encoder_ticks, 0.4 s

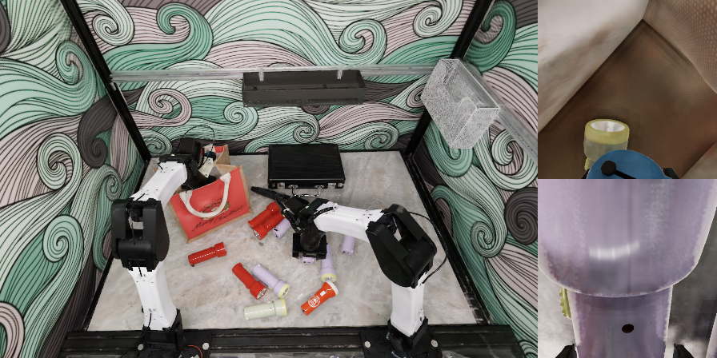R joints 41 111 72 -52 -1 46, 253 -80 18, -1 0 -100, -9 -100 0, 56. L joints -4 113 93 -49 6 14, 461 254 112, 37 -13 -92, -32 -95 0, 38. Camera -161 25 879, 66 2 -75, -1 -100 -3
2514,3306,2865,1453,2037,2575,56,2002,3332,3109,1495,2113,2203,38

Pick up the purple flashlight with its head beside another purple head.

2514,3306,2865,1453,2036,2575,56,1998,3401,3151,1416,2069,2280,18
